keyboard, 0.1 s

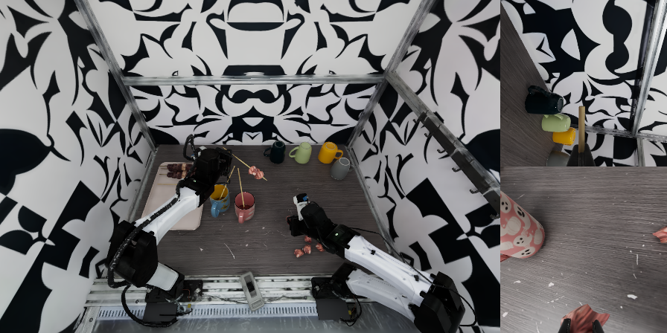R 171 792 357, -39 71 59, 92 27 28, 17. L -76 629 571, 32 26 91, 17 -96 21, 3. Camera 909, 1 78 62, 100 -1 0

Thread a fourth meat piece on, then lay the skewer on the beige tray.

R> a4 r12 w3 i2 e1 j3 x3 L> x3
